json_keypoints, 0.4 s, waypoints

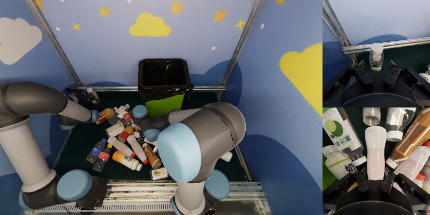R 311 39 30, 0 0 -100, -93 38 0, 61. L 609 479 116, 80 -15 -58, -18 -98 0, 80. Camera -130 -64 880, 64 -1 -77, 0 -100 1
{"right": {"points": [311.1, 39.8, 150.0, 348.7, 24.2, 30.1, 273.9, 54.7, 29.9]}, "left": {"points": [512.7, 497.3, 185.3, 599.9, 430.3, 116.2, 618.0, 528.2, 115.7]}}

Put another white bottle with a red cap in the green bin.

{"right": {"points": [310.8, 39.0, 150.4, 324.8, 33.0, 30.5, 297.6, 44.1, 30.4]}, "left": {"points": [512.6, 497.2, 185.3, 599.8, 430.2, 116.0, 617.9, 528.2, 115.7]}}
